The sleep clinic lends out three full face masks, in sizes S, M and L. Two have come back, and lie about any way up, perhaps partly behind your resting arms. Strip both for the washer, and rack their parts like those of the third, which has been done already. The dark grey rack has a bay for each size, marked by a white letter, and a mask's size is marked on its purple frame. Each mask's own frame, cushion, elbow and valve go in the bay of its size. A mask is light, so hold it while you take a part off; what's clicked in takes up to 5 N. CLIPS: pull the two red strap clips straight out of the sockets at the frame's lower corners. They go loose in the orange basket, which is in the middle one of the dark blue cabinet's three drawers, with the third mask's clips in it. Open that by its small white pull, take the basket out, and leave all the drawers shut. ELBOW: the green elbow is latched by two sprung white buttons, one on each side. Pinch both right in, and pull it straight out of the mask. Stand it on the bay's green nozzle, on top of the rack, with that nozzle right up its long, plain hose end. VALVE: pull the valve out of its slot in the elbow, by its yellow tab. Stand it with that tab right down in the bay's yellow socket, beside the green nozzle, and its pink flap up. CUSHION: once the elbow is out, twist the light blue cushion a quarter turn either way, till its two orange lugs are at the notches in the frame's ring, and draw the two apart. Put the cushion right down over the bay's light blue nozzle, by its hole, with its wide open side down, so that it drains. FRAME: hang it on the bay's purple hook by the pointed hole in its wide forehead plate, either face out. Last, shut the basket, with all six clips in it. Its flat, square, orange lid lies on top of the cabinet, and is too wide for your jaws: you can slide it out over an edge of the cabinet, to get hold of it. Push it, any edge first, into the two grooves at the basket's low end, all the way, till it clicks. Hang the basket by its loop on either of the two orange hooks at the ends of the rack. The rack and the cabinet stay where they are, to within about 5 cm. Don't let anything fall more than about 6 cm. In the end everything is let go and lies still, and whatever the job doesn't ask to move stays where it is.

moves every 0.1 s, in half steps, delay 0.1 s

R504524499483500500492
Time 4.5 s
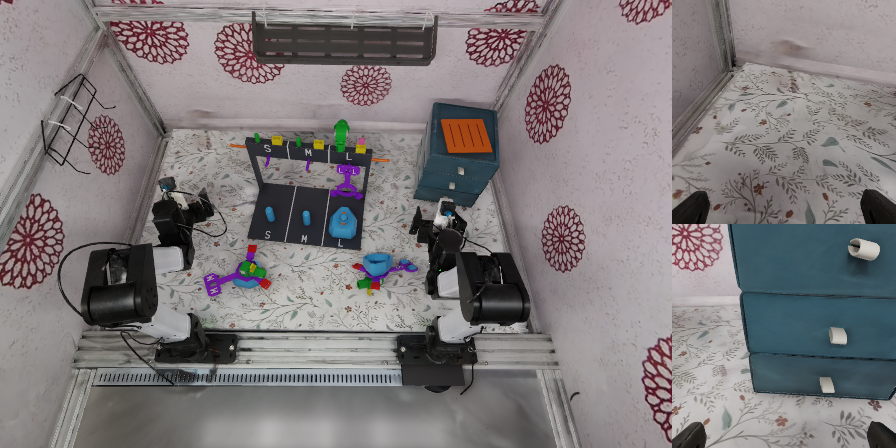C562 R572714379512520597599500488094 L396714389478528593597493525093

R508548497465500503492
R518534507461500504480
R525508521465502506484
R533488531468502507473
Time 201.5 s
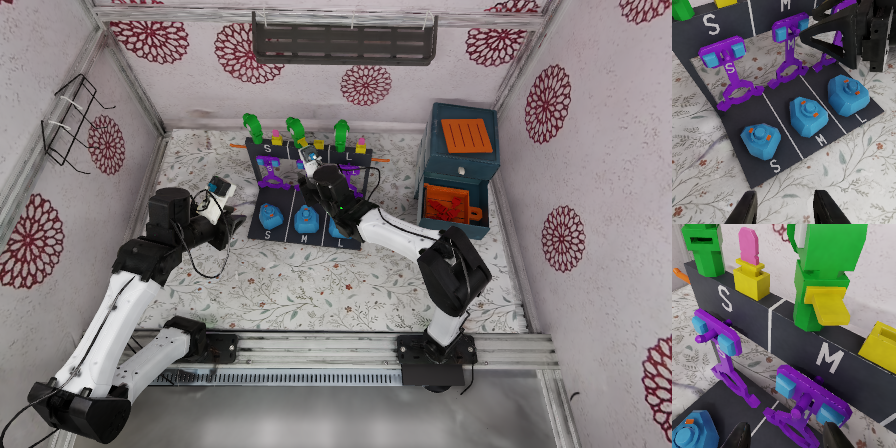C562 R483686394455534582587496550041 L446681354545555570584500446036

R512422503500480510495
R499464486497484502500
R493484478497486500500
R496480478497490500500
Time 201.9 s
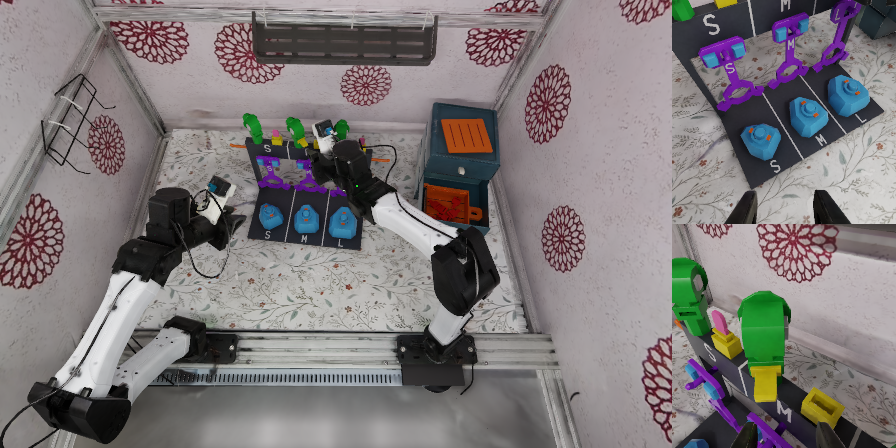C562 R487676399449530580585501553035 L446681354545555570584500446036

R498476481500492500500
R500476483500492500500
R499472486503494500500
R500474490
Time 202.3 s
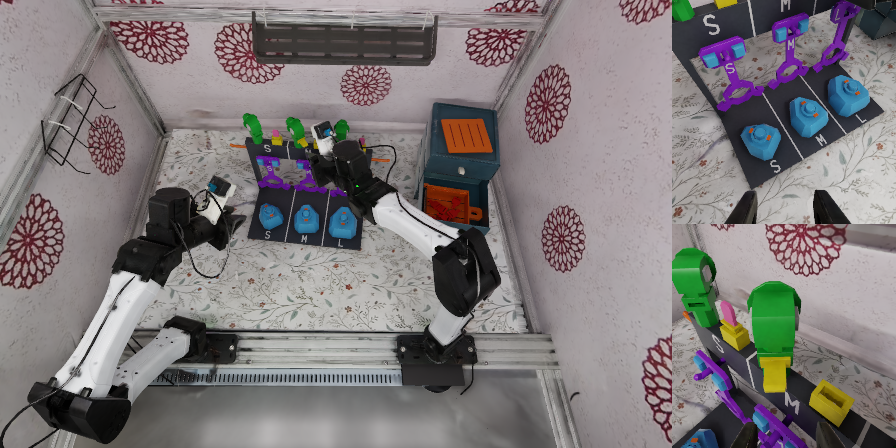C562 R486676397447532578583502556035 L446681354545555570584501446036

R500482497
R500494500
hold
R501506502
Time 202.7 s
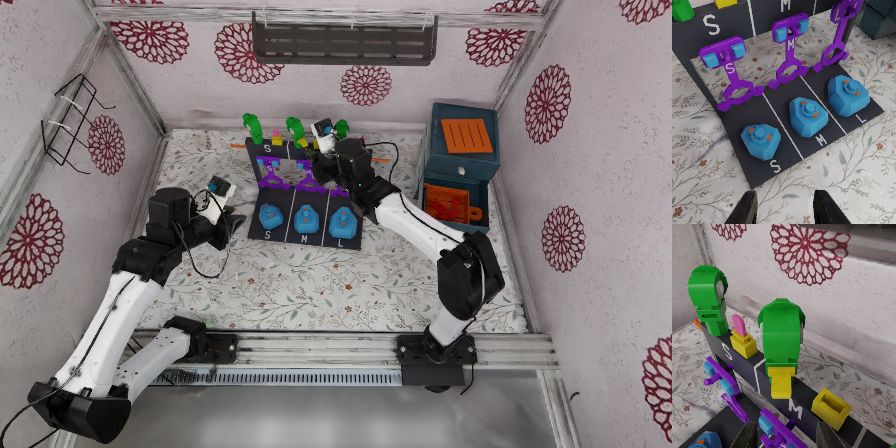C562 R486672396445530578582502557035 L446681354545555570584501446036

R500504503
R500504503
R500504503
R501504502
R500504503
R500504503
R500504503
R501504502
R484510515
R466514528498498501500
R457522542
R455536546
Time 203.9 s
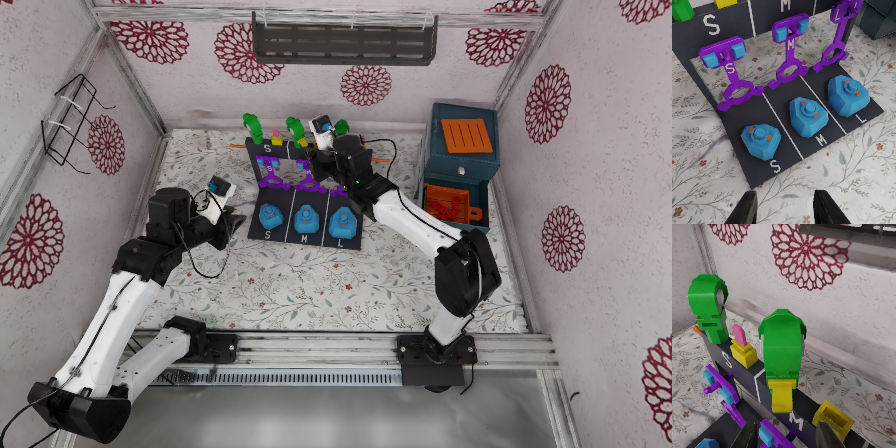C562 R484671399445529578582502557035 L446681354545555570584501446036

R470536530
R482524516
R490510503
R491506502
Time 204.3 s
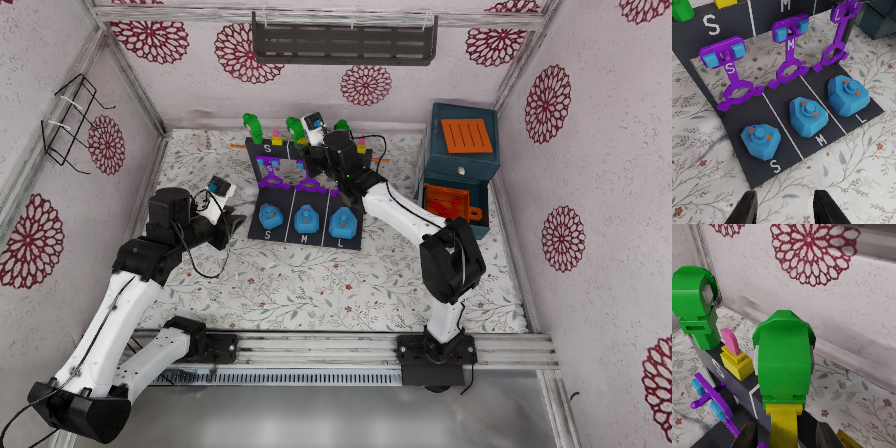C562 R480675404445531578582501558035 L446681354545555570584501446036

R491506502
R491506502
R494506502
R494506502
R497506502500500503466
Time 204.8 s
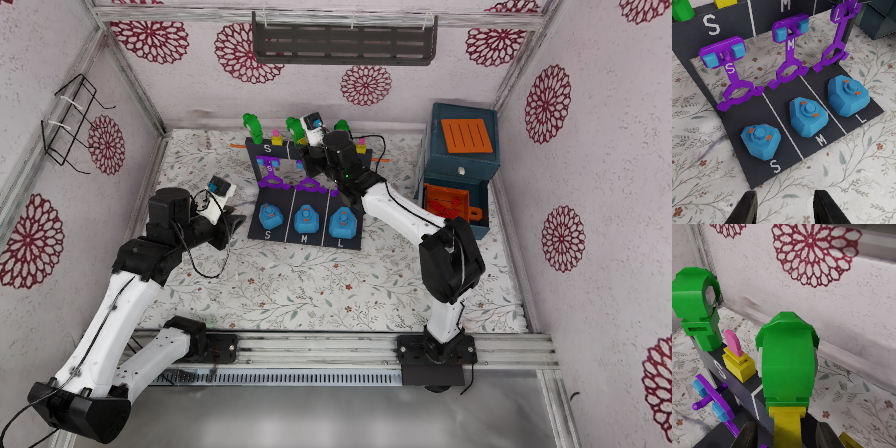C562 R480675404445531577582501558035 L446681354545555570584501446036

R498504501500500503466
R499502498498500501486
R499502498500500500488
R499502498500500500488
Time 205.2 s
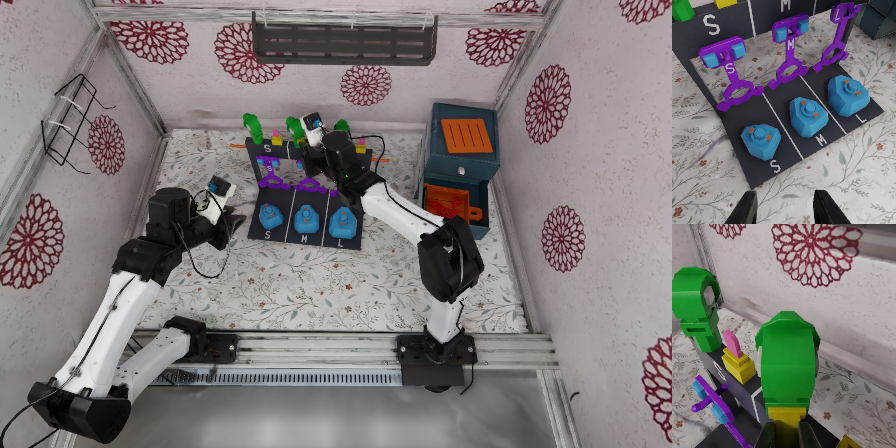C562 R479676404444530577582502558014 L446681354545555570584501446036

R500502500500500500488
R503506498497500500490
R504512495496500498490
R502512493
R504510492
R513512480
R523512468
R535514454496500495490
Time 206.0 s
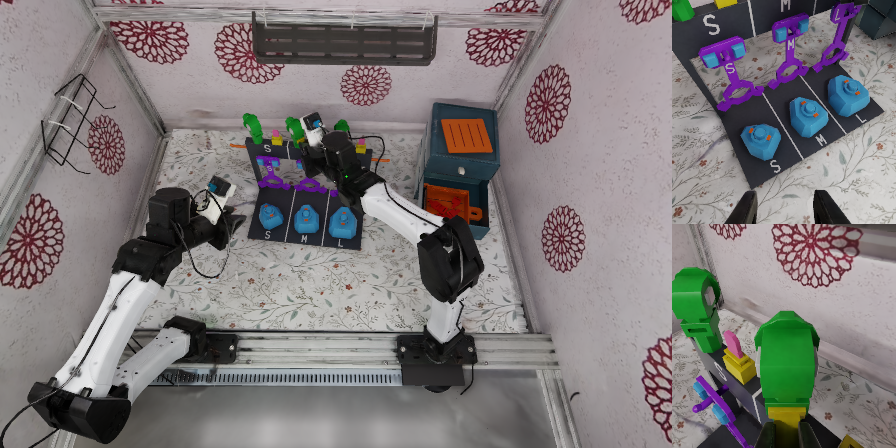C562 R480676404444529578582503558014 L446681354545555570584501446036

R543516443492500493490
R533514453492500493490
R522514469492500493490
R516512481494500495490
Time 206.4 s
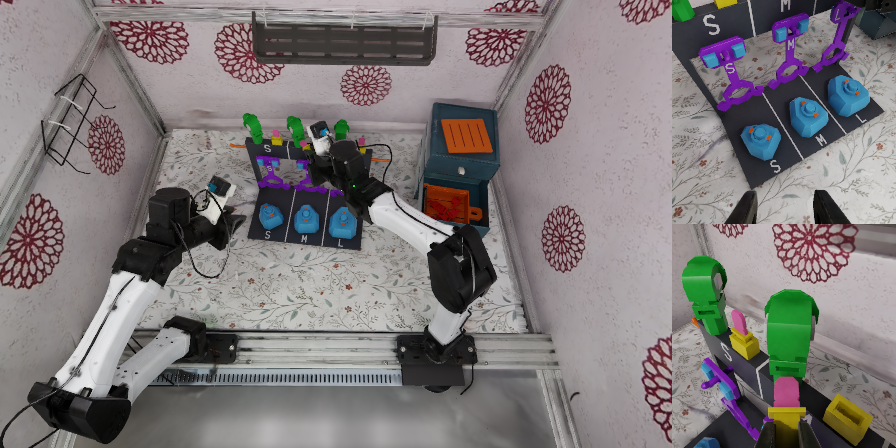C562 R483676398444530577582503558014 L446681354545555570584501446036

R514506485494500495490
R514504485496500495490
R514502485
R513498488
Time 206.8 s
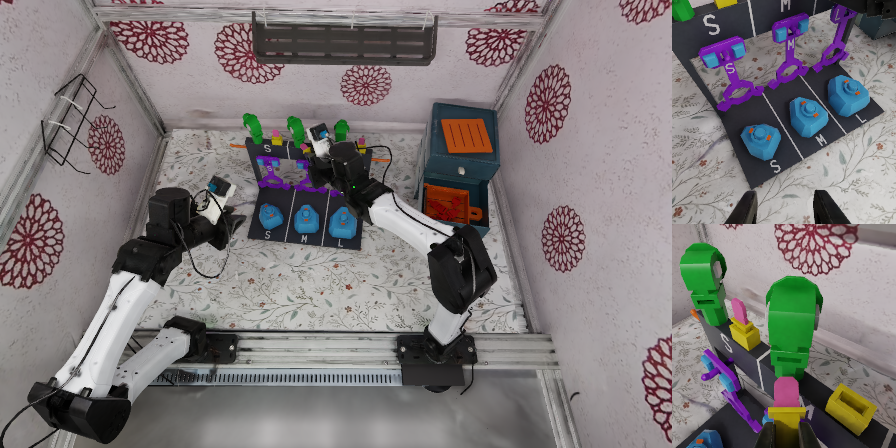C562 R484678397445532577582502558014 L446681354545555570584501446036

R508492491
R503492498
hold
hold
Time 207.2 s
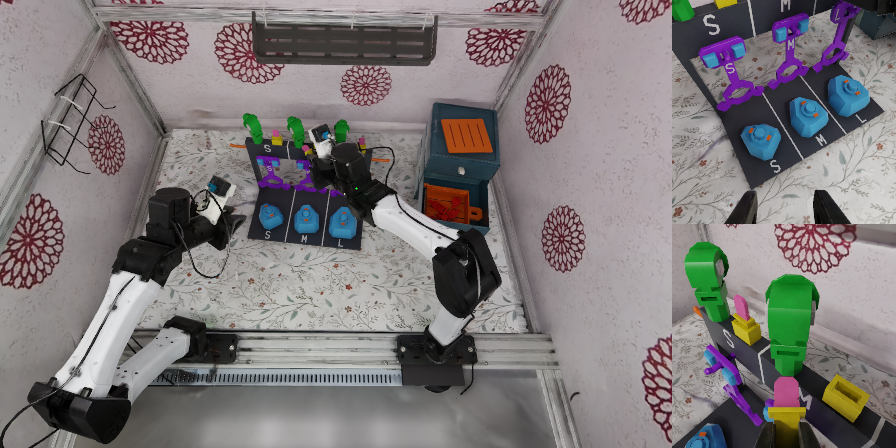C562 R485677396445533577582502558014 L446681354545555570584501446036

hold
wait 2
R507470500520504500490 L504494505484488492500
R515438496540510500490 L509488508468478481500
R506428481559510499490 L518462524458470474500
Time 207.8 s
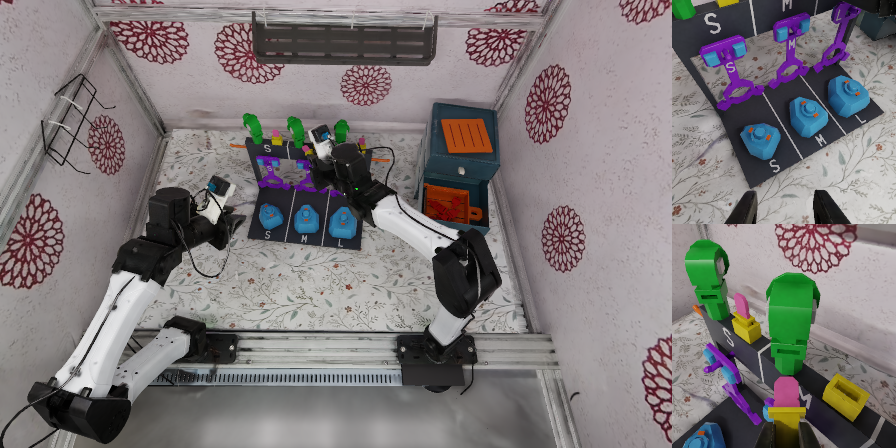C562 R485677395445532577582500558014 L446681355544556570585498448036

R489420468573510498490 L525442537456464471500
R477426462581510495490 L530434540456462468500
R477432462582512494490 L531442539455460469500
R486438468581516495490 L531450535453458470500
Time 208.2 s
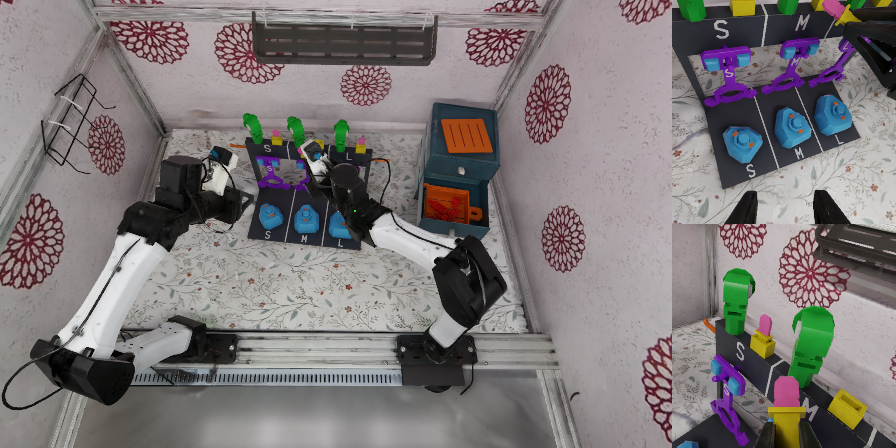C562 R482673388446511583581479555014 L451673363543564564590477463036

R491444474578518494490 L532458536450456473500
R490472483568520492490 L533470535448456474500
R490496487559518489490 L535478534449454475500
R492510493544516489490 L535488531451454477500
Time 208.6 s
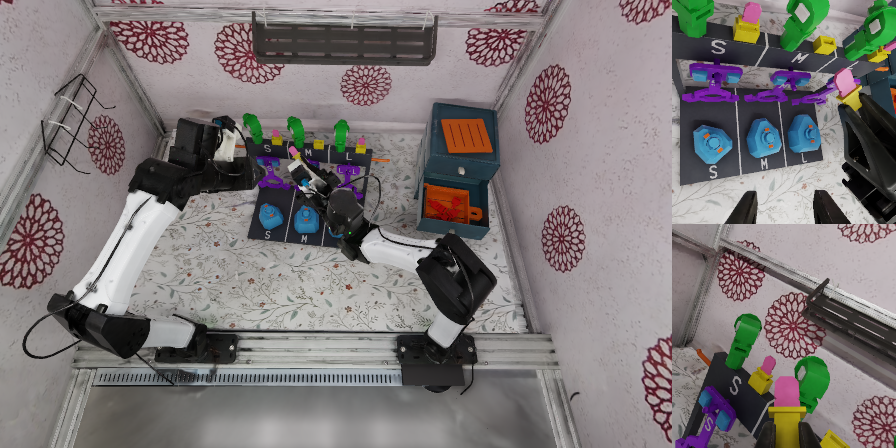C562 R478668383448484584580457541014 L458664373542570558590458487036

R495516496534512492490 L536494528452454479500
R499506498522510499490 L537498530454456482500
R502504499513508500490 L540502530458460484500
R503504500507506502490 L535504524467468489500
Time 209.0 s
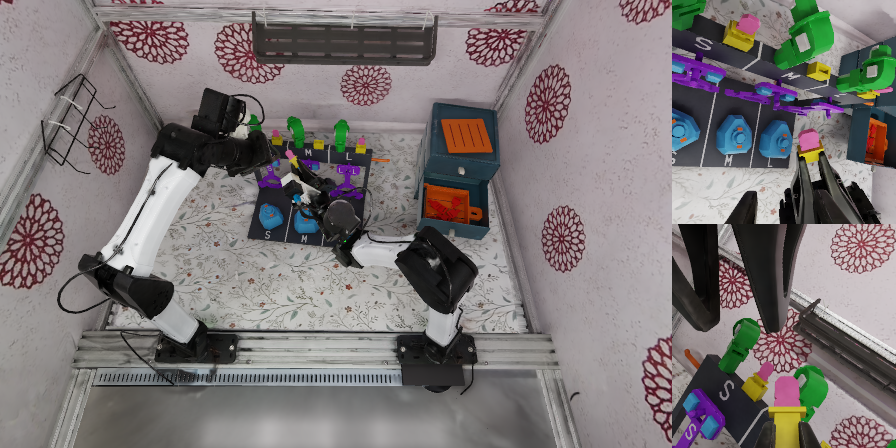C562 R477669382450473583579447530014 L466662381540576552584447513036

R502510503 L528506517474476492500
R501516504 L510508503482484496500
R499520506 L498506494487488500500
R499522506 L493506488490492503500
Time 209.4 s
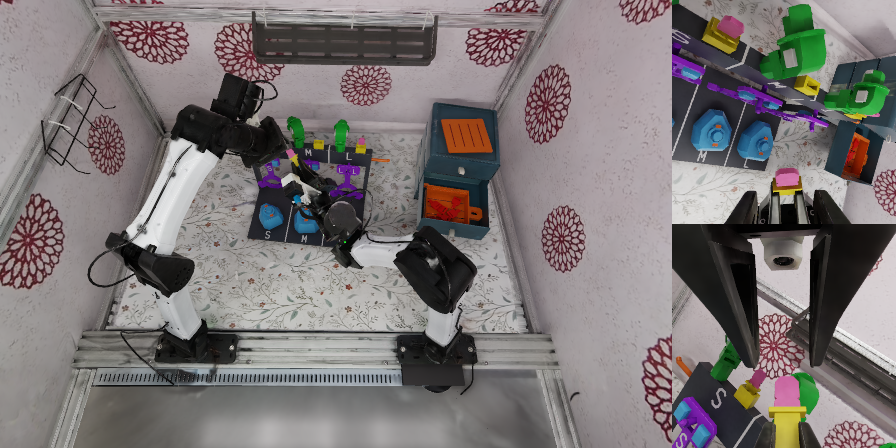C562 R477668381452470582580447528014 L472662386539578548579444526036

R500516503 L494504489492496503500
R500506500 L497504492495496504500
L497506492495498504500
L496506495
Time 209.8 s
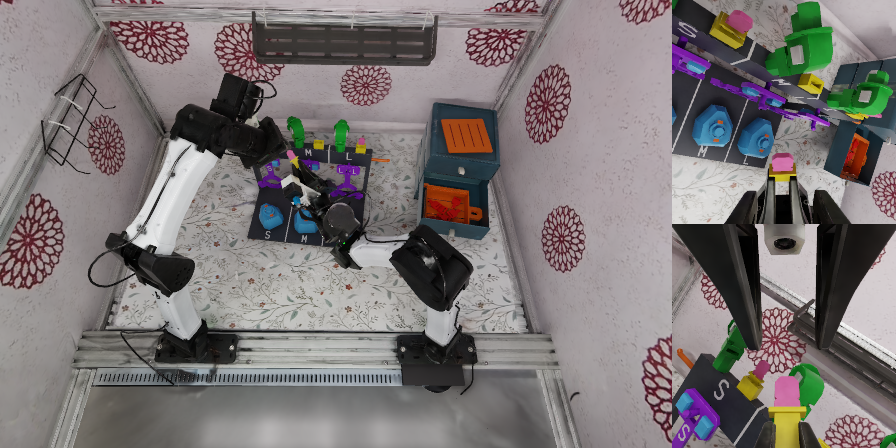C562 R477670382453471583580447527014 L471662385538579547578445529036

L498504497
hold
hold
hold
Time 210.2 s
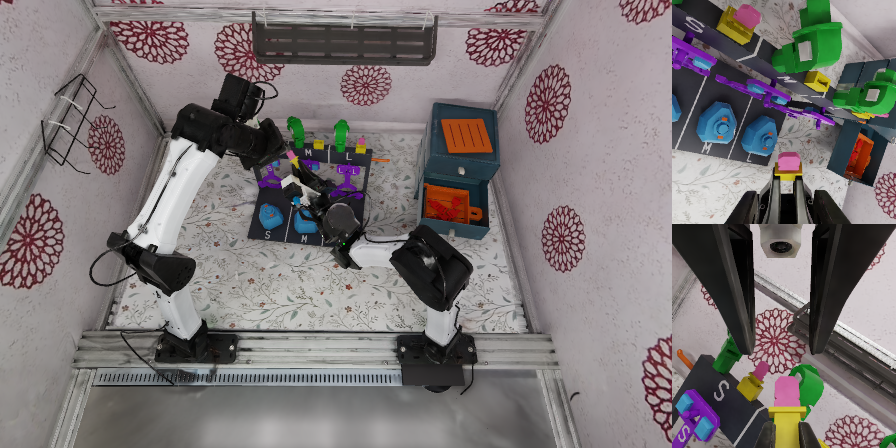C562 R477670382453471583580447527014 L471662385537581546579446530036

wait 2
L510508517504502499494
L521516535506502498494
L525532537502502499500
L525548531498502501500
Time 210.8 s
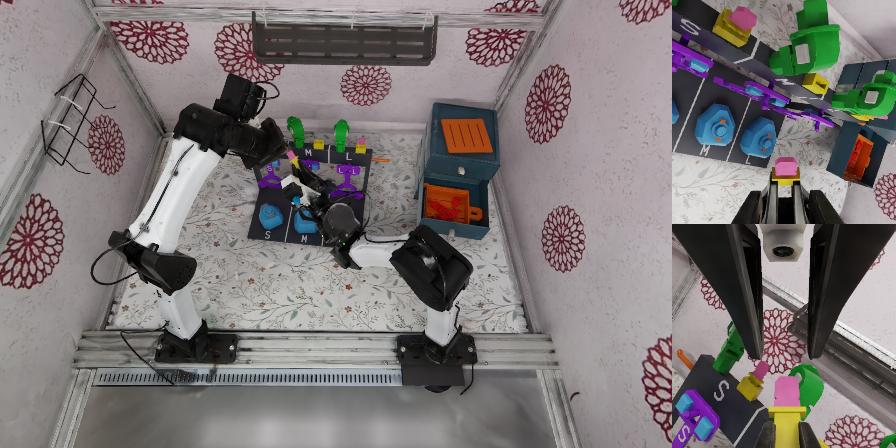C562 R477670382453471583580447527014 L472663386537580547579446530031

L516538518
L510522510
L504506509
L503502508
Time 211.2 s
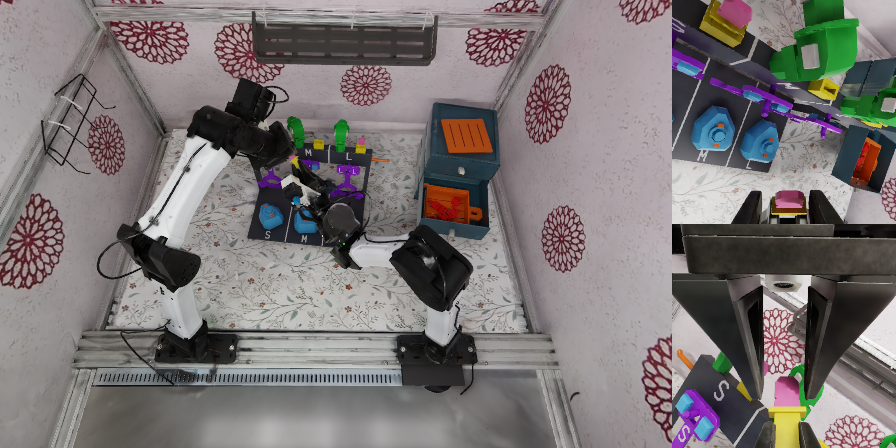C562 R477670382453471583580447527014 L474669388537581545580447530031

L502504506
L502504506
L501504504
hold
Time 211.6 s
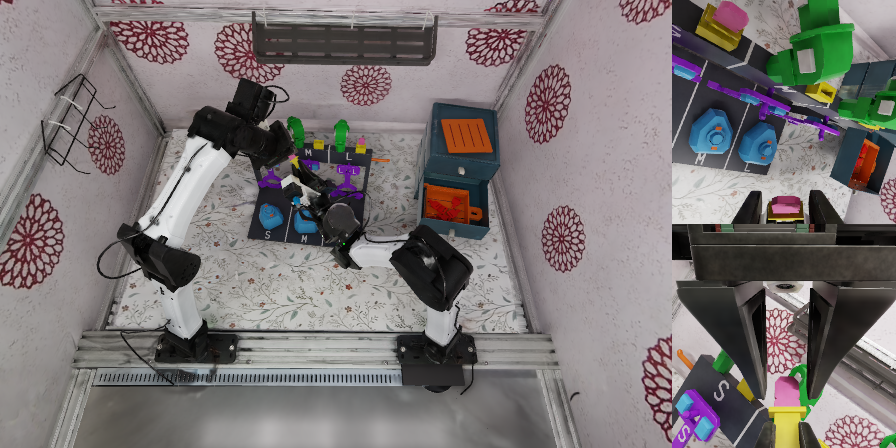C562 R477670382453471583580447527014 L475669389537581546579447530031

L500502500500500500469
L500502500500500500469
L499500498500500500486
L499500498500500500486
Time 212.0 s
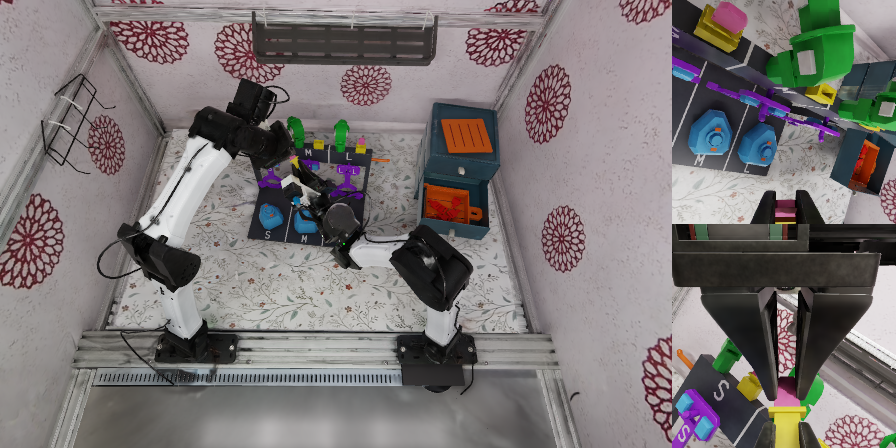C562 R477670382453471583580447527014 L475669389537581546579447530015

L499500498500500500486
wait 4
L499496498
L499496498
L499496498
L499496498
L499496498
L499496498
L499496498
L499496498
L499496498
R503492500501500502519 L500480520528502517490
R504488499504502505519 L501462542555506534490
R515508484497502502516 L523450551579510549490
R525530469490502500500 L541440552590514550490
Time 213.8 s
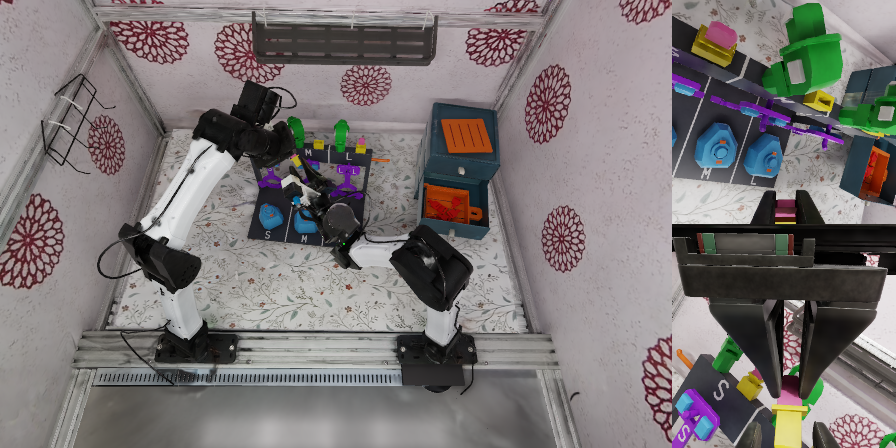C562 R477670382453471583581448527031 L476668391531579553585452522015

R558562464472506496500 L556442563593514551490
R589568466462510499500 L560444577594514552490
R624544485458518507500 L550452595589508549490
R636528501457524509500 L540458605582504546490
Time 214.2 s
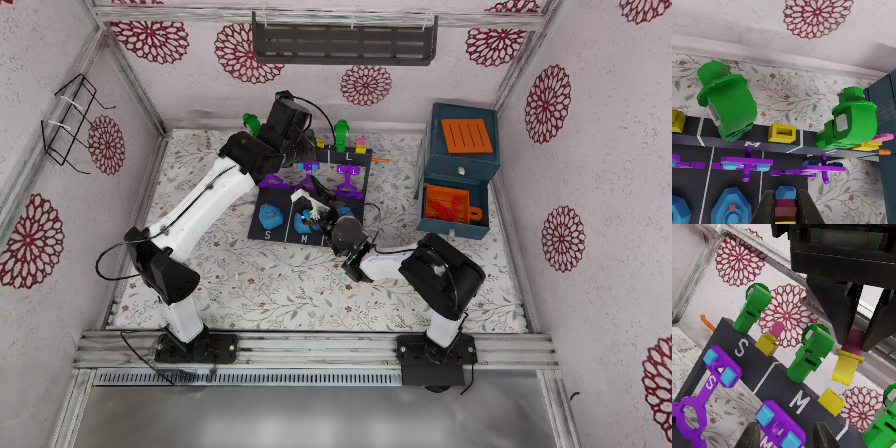C562 R485680375452483586579448534032 L485664397521560578596473495015

R624530515460526510500 L527486597565500537490
R601542515460522507500 L522518583547498530490
R579570509454518502500 L512544553527498523490
R575588504449514498500 L507554532515498514490
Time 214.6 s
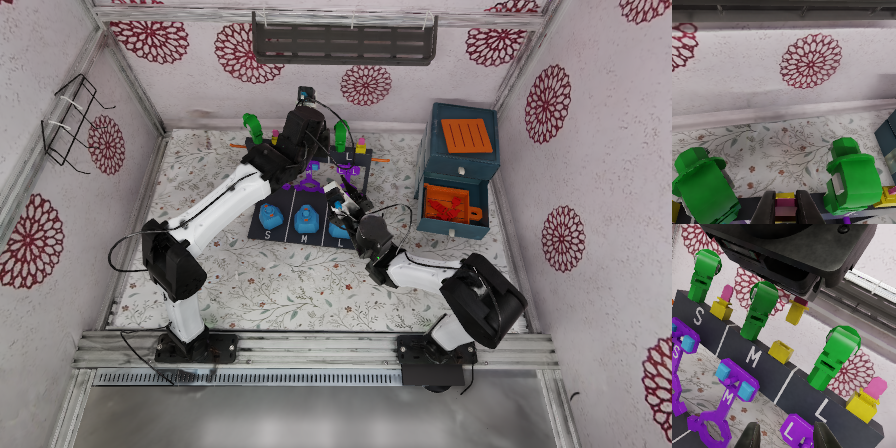C562 R502679376462493592585459532032 L490664408514540591599495487015

R598574504448520504500 L504536519509498506490
R622556504450524510500 L504518515508498501490
R620540503457526512500 L505500514508498497490
R607538500461522511500 L505502514508498497490
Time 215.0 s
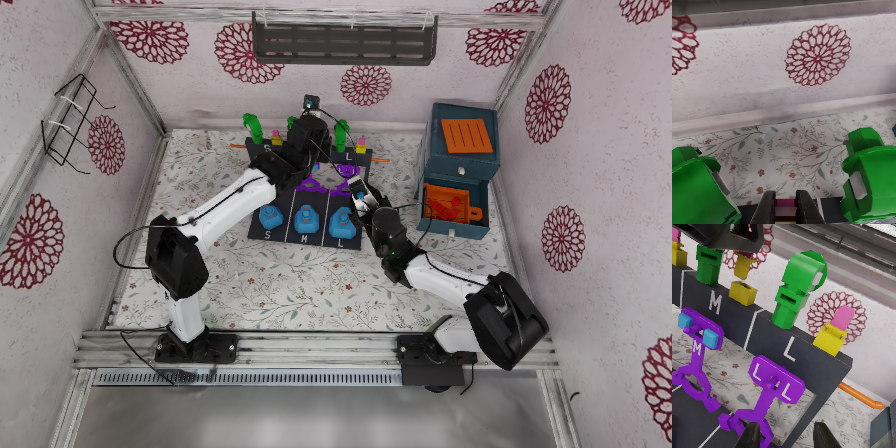C562 R518684379473511596590469529032 L489669409512538592599501486015

R578558492458514507500 L506506511506498498490
R563572488454510505500 L506506511
R578562487453516507500 L504510509
R601542492454522512500 L505512506
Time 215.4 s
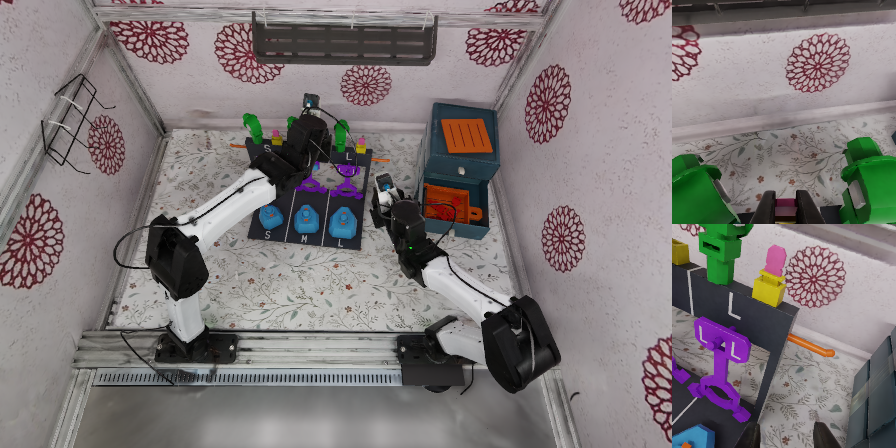C562 R532689379481526595594478525032 L490668410512535593599500487015

R619518499462530513500 L502512503
R616498501470530513500 L501508502
R586510491470522510495
R562524484469514508500
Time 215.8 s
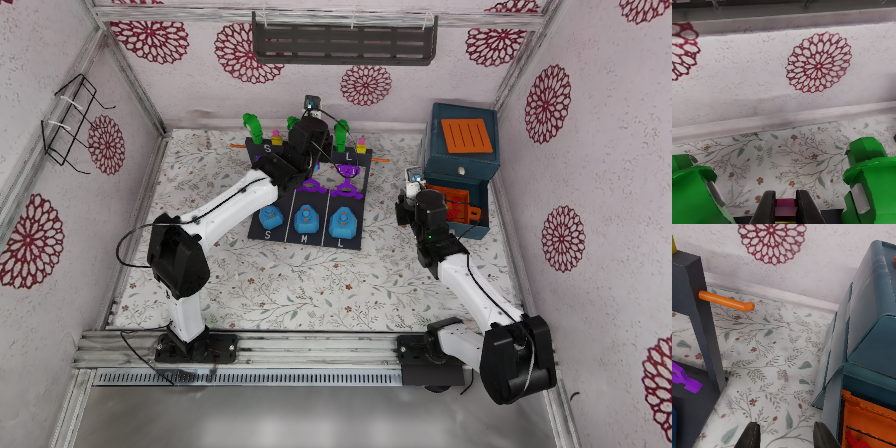C562 R550692381495540591598486512031 L490669411512535593599500487015

R562534476465514506500
R578534474463518507500
R607528476465528506500
R621528475465532506500
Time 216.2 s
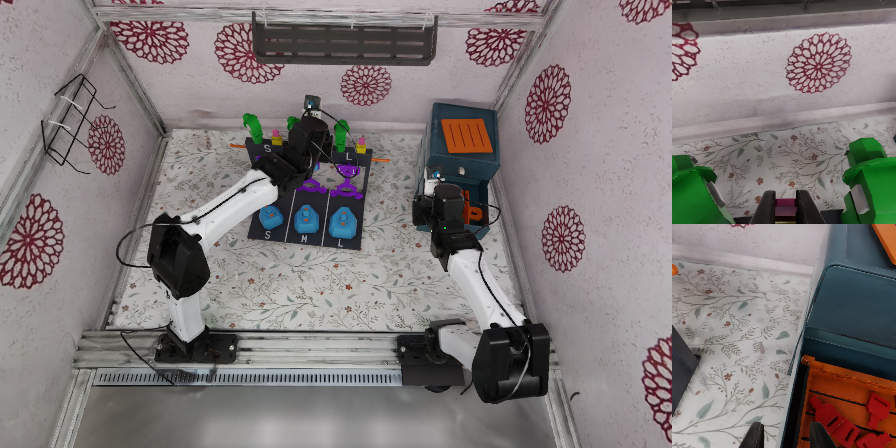C562 R563695379502553585600491503027 L490669411512535593599500487015

R606528479468530507500
R586526481472524506500
R545518487481512504500
R519510488488504504500
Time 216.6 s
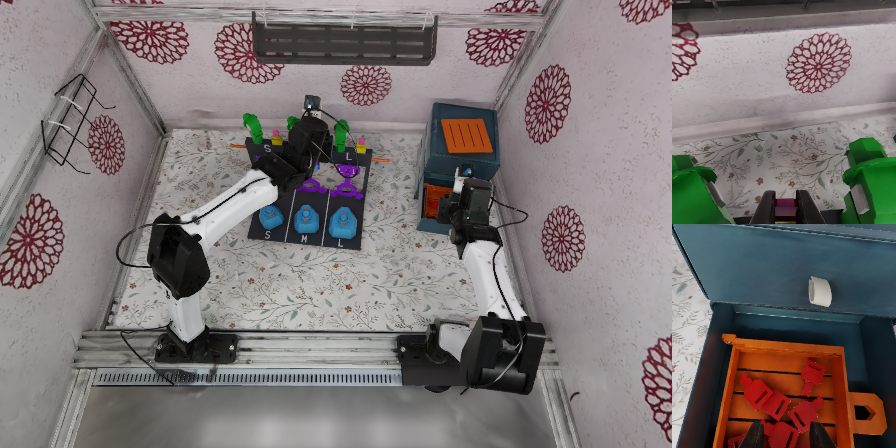C562 R580698378515563576599493487027 L490669411512535593599500487015

R504506492493500500500
R502502493
R504500495
R504500495
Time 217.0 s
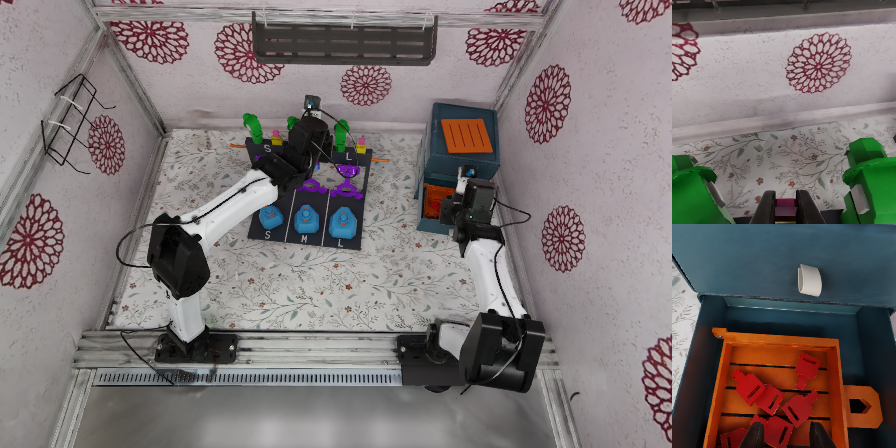C562 R581699377515565574599494486027 L490669411512535593599500487015

R505498496
R503498498
hold
hold
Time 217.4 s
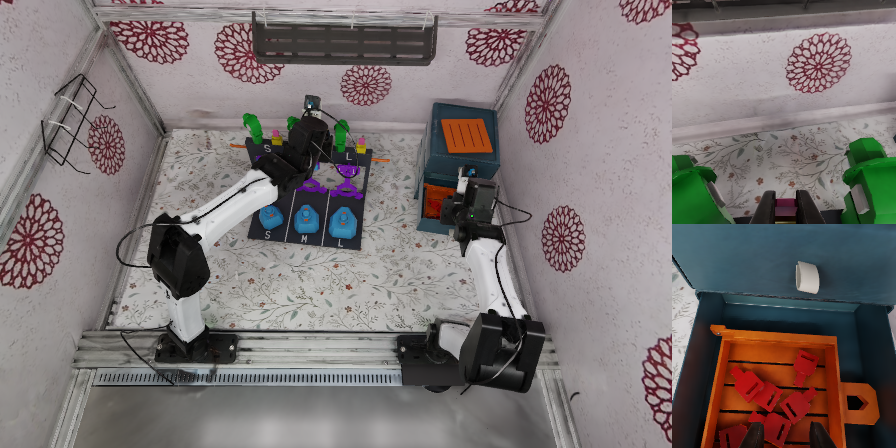C562 R582699377515566573599493486027 L490669411512535593599500487015

hold
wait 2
L503504498502502499490
L508508497
L508512497
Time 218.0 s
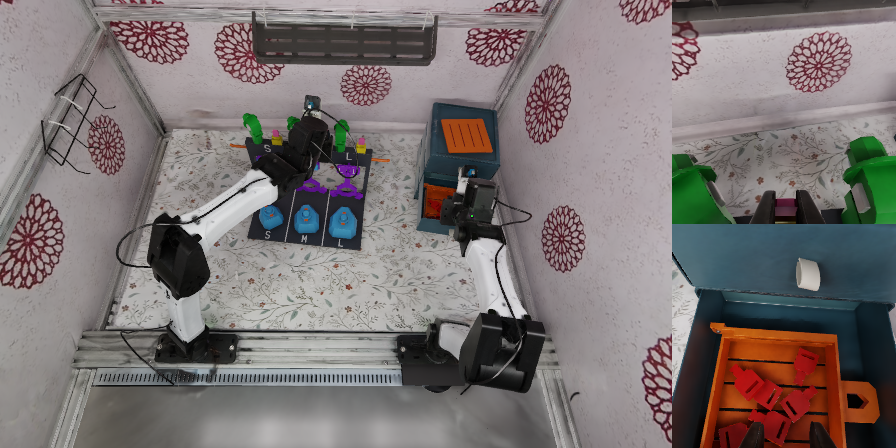C562 R582699377515567573599493486027 L490670411512535593599500487015

L507510500
L503512500
L503516500
L500520500
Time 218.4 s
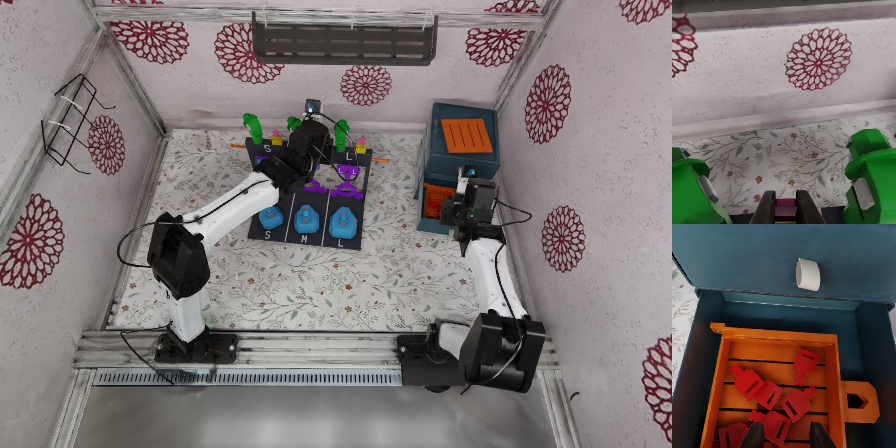C562 R582699377515567573599493486027 L490672411512535593599500487015

L500522497500502500490
L500514497
L500506497
L500502497
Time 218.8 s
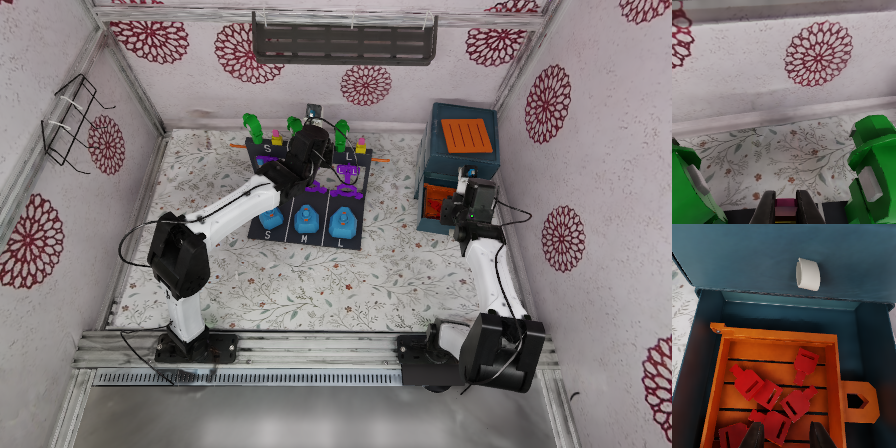C562 R582699377515567573599493486027 L491675411512535593599500487015

L500502497
L502504496
L502504496
L500502497
hold
